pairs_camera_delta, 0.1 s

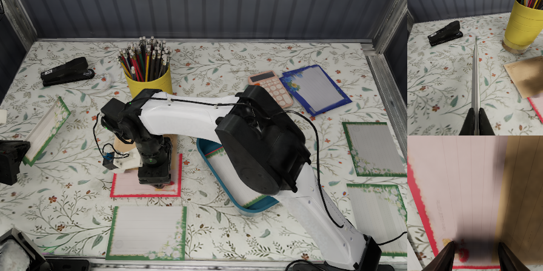R -106 95 777, 3 56 83, -1 -83 56, 51. L -383 22 678, 25 -39 89, 96 21 -18, 4. Camera 704, -2 -58 -82

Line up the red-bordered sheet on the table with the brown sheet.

R: position x=+10 y=+30 z=+3 rotation rx=-1.5 ry=+2.1 rz=-1.4 grip=-18 | L: position x=+0 y=+0 z=+0 rotation rx=-0.1 ry=+0.0 rz=+0.0 grip=-4
